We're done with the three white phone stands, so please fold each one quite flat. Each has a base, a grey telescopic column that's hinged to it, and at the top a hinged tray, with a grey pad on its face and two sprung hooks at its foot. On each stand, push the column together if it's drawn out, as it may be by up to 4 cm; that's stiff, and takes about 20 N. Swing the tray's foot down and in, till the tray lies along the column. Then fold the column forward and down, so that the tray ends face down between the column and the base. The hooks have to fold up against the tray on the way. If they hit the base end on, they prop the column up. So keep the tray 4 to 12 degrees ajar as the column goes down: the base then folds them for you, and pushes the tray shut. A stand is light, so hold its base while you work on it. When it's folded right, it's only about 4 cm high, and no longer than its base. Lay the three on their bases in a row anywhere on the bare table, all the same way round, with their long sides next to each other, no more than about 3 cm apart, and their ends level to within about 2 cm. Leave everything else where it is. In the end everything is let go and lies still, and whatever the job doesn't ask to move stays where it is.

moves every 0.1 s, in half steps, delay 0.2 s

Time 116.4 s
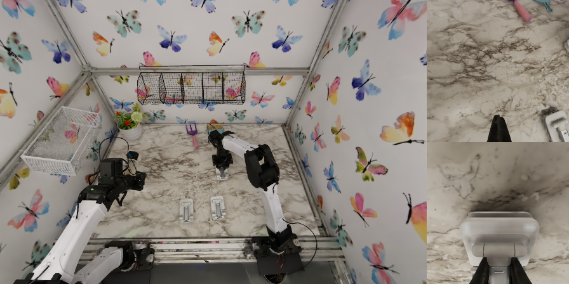C550 R512713380500600499599500512021 L427674349524571566597487480000

R511510482491500496500 L469498492502494515500
R511510482491500496500 L471498492502494515500
R511510482491500496500 L469496492503494513500
R511510482493500496500 L471496492503494513500
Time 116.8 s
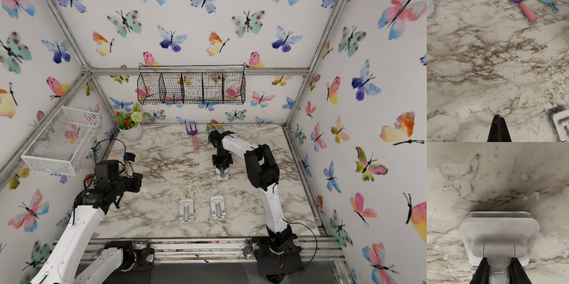C550 R512713380500600498599500511021 L424672347519570569598492481000

R511510482491500496500 L476498496501496511500
R511510482493500496500 L482502497499496510500
R511510482493500496500 L485504500500496508500
R511510482493500496500 L487502501500496508500
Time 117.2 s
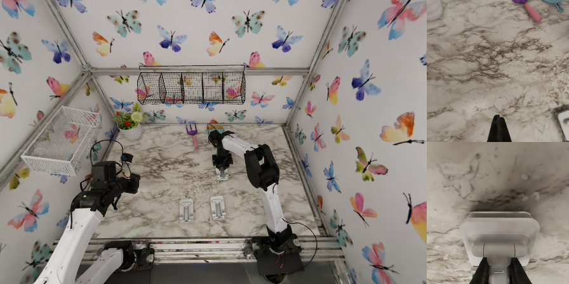C550 R512713380500600498599500511021 L421671346516570570598495483000

R511510482493500496500 L487502501500498506500
R511510482493500496500 L489500501500498506500
R511510482491500496500 L491500502500498506500
R511510482491500496500 L493500502
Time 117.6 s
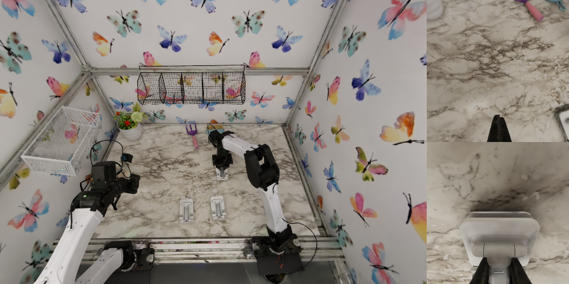C550 R512713380500600498599500511021 L421671345515570570598496483000

R511510482493500496500 L496500501
R511510482493500496500
R511510482493500494500
R511510482493500494500
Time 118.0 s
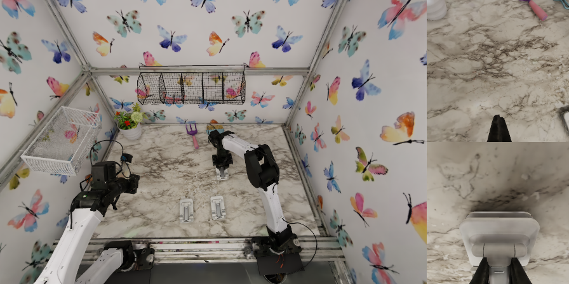C550 R512713380500600498599500511021 L420671345512571570599499484000

R506472491497500497490
R504434501500502500490
R493412480
R482394466506500500490
R475410446510500501490
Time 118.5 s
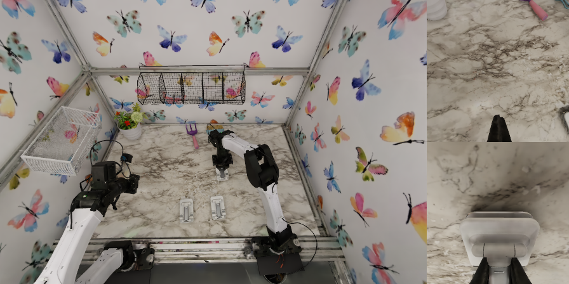C550 R512712379500600495599500511021 L420671345512571570599499484000

R463418430514498504490
R460428425517498505490
R474442456517500505490
R472450464517502507490
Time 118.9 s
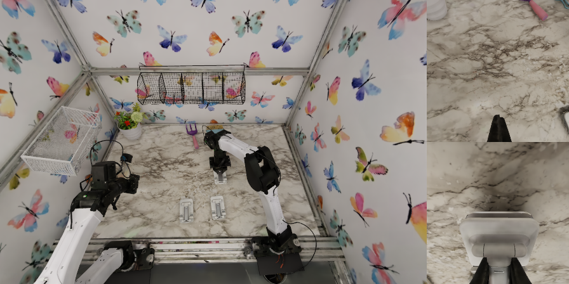C550 R508706368502600491599499511021 L420671345512571570599499484000

R468454463519504507490
R464454447519502507490
R468450465521500508490
R464450466522500510490
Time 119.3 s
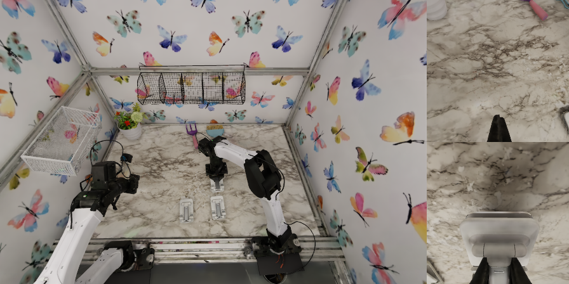C550 R504706357504599489599497511021 L420671345512571570599499484000

R464452464522504510490
R462454449520504509490
R467454467520502509490
R464454464520502511490
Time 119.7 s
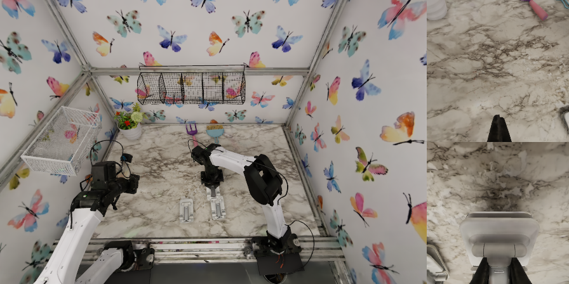C550 R499705347504599489599497511021 L420671345512571570599499484000

R465456462518504511490
R462456447518504511490
R466456464518502511490
R466470464517502513490
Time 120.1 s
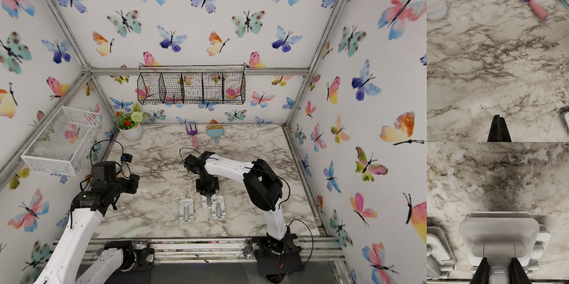C550 R495705337505599490599496511021 L420671345512571570599499484000

R469480469517504513490
R470486471517504513490
R473490487517502515490
R476494506517502515490
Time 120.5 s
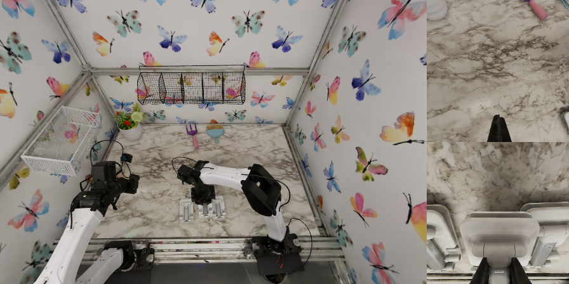C550 R491706328506599490599495511021 L420671345512571570599499484000

R483496518517502515490
R484496521517500515490
R486496521515498512490
R486494521515498512490
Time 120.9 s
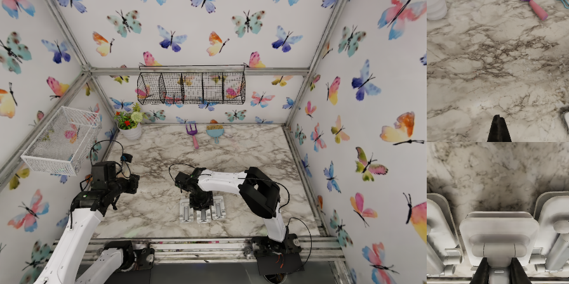C550 R489710324505599491599496510021 L420671345512571570599499484000

R486492521515498512490
R489496520514498510490
R489498520513498507490
R491500518513498507490
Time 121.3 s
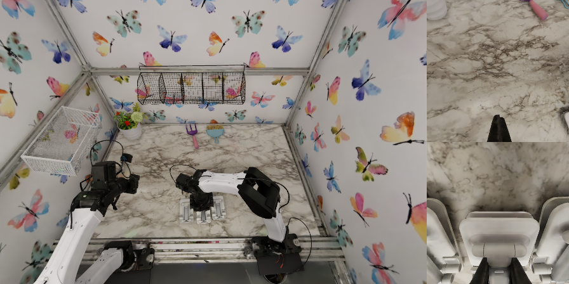C550 R489712324503600492599498510021 L420671345512571570599499484000

R491500518513498507490
R491500518513498507490
R491500518513498507490
R491500518513498507490
R491500518513498507490
R491500518513498507490
R491500518513498507490
R491500518513498507490
R491488518513498507490
R491476518513498507490
R491482518513498507490
R491488520513498507490
R489490520514498508490
R489490520514498508490
R491490520513498507490
R491490520513498507490
R491490518513498507490
R491490518513498507490
R491490518513498507490
R491490518513498507490
R491490518513498507490
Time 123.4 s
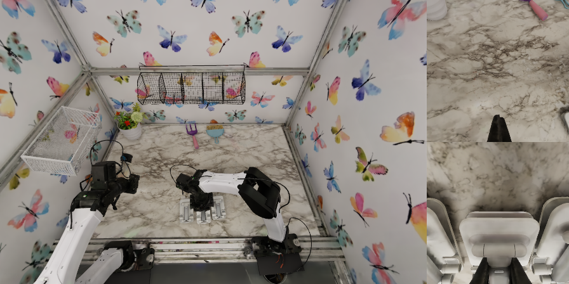C550 R489713324503600492599498510021 L420671346512571570599499484000

R491490518511498505490
R491490518511498505490
R491490518511498505490
R491490518511498505522
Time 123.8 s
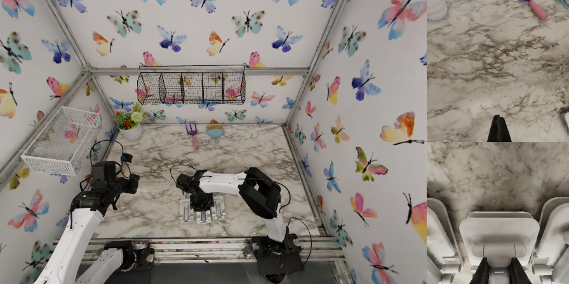C550 R489713324502600492599498510021 L420671346512571570599499484000

R491490518511498505522
R492490516511498505516
R499490512508500502500
R502490507
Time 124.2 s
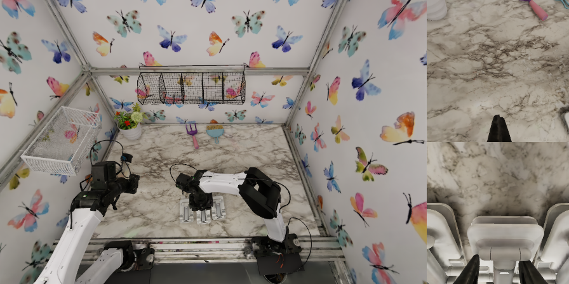C550 R487713325500600495599500510041 L420671346512571570599499484000

R503490505
R509444506
R514398508
R533388517505496512500
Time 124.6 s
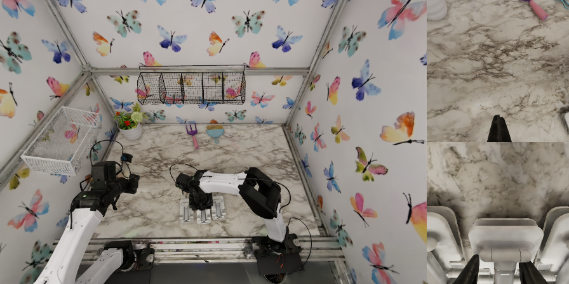C550 R487712326500600497599500510042 L420671346512571570599499484000

R551402526509494521500
R576432526509492521500
R581458523511488520500
R569468527515484521500
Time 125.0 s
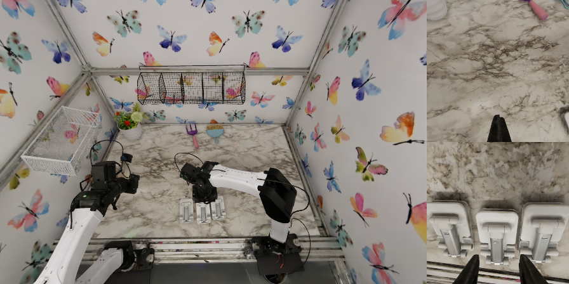C550 R492697330492600503599508510042 L420671346512571570599499484000

R562468531519484524500
R535474526515486521500
R532472527518484519500
R535472530522484518500
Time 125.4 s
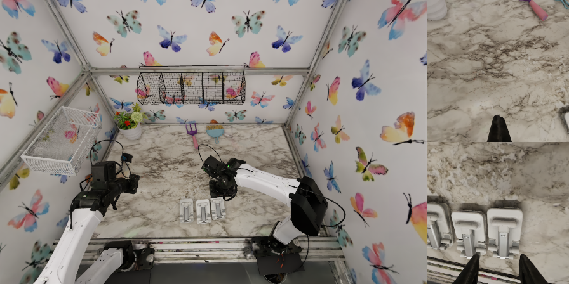C550 R507691335484598511598514514042 L420671346512571570599499484000

R551468532526484519500
R556460538530484518500
R554458539533482515500
R547462535532482513500
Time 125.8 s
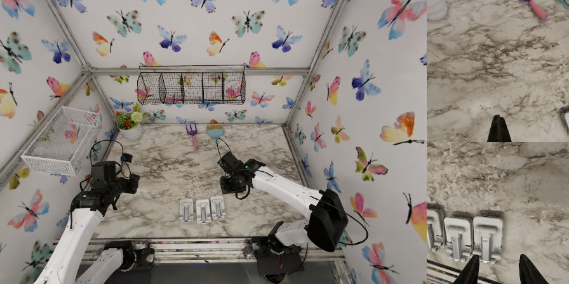C550 R518687340477595523596519519042 L420671346512571570599499484000

R547464535533482509500
R548462538535482507500
R542464536536482505500
R542462536536482503500
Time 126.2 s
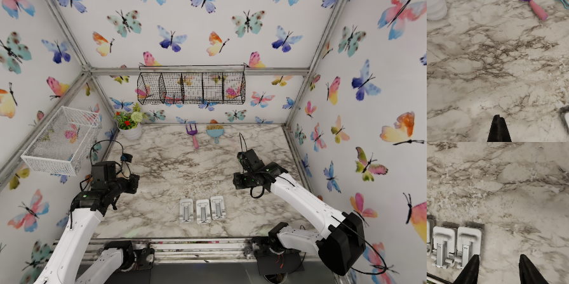C550 R530682346474589538596517524042 L420671346512571570599499484000

R536462534535482501500
R532464535533482500500
R512472526525482500500
R504474524522482502500
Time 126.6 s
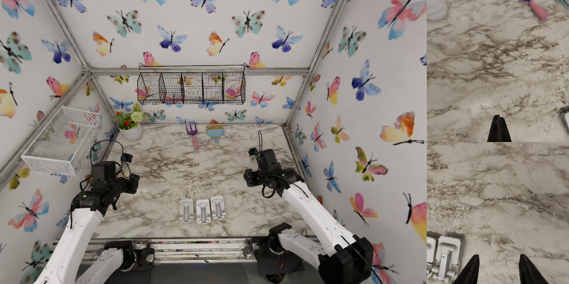C550 R542677350476582553596510528042 L420671346512571570599499484000

R503476521520484501500
R506476522520488501500
R503476521518488503500
R497478520517488505500
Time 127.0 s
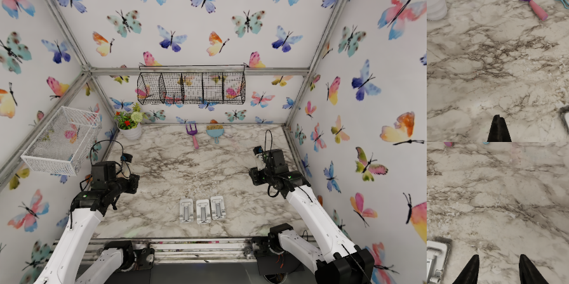C550 R547675353478577559595504531042 L420671346512571570599499484000

R495480519515490504500
R493480517515490506500
R493478517515490506500
R495480517513490506500
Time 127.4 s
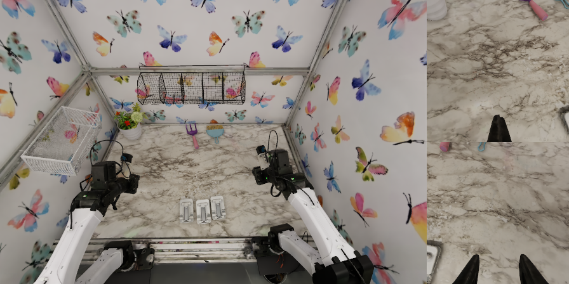C550 R550673355479575563595499532042 L420671346512571570599499484000

R490482516511490507500
R484484512509490506500
R480486511508490508500
R480486511508490508500
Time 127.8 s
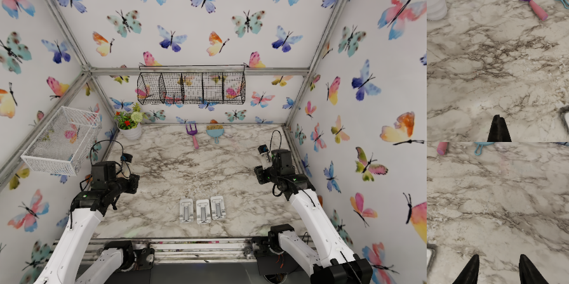C550 R552672356481573566595497532042 L420671346512571570599499484000

R480486511508490508500
R481486509506490510500
R483488508506492508500
R488492505502496507500
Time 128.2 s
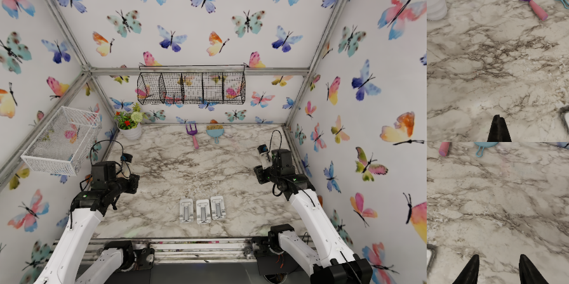C550 R551672356479572566594497533042 L420671346512571570599499484000

R493496504
R496498501
hold
hold
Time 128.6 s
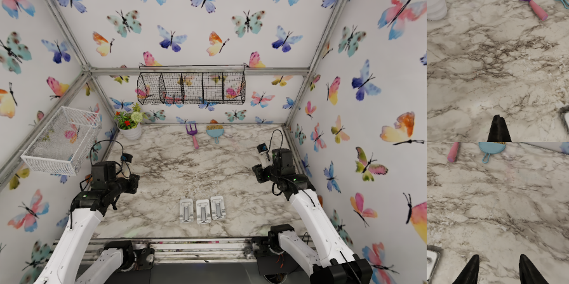C550 R549671357475570567593499536042 L420671346512571570599499484000

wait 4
L500500500500500500540
L500500500500500500540
L500500500500500500527
hold
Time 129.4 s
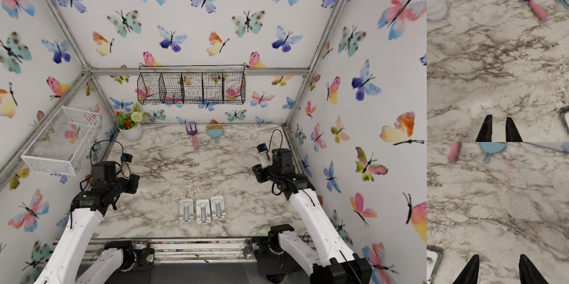C550 R549671357475570567593499536042 L420671346512571570599499484027

hold
hold
hold
hold
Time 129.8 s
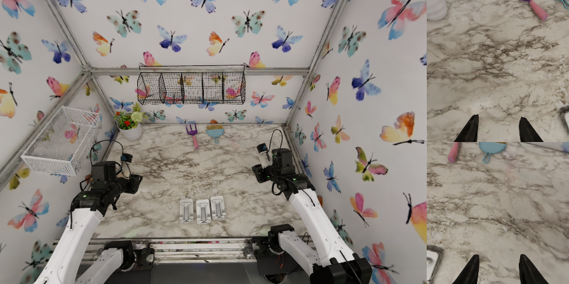C550 R549671357475570567593500536042 L420671346512571570599499484041

hold
hold
hold
hold
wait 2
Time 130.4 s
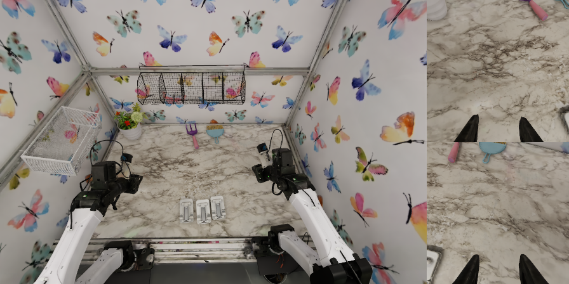C550 R549670357475570567593500536042 L420671346512571570599499484041

hold
hold
hold
hold
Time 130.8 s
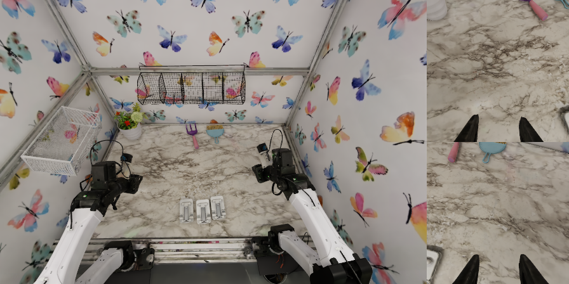C550 R549671357475570567593500536042 L420671346512571570599499484041

hold
hold
hold
hold
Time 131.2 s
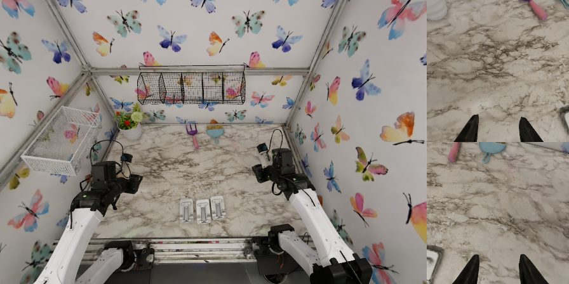C550 R549671357475570567593500536042 L420671346512571570599499484041

done
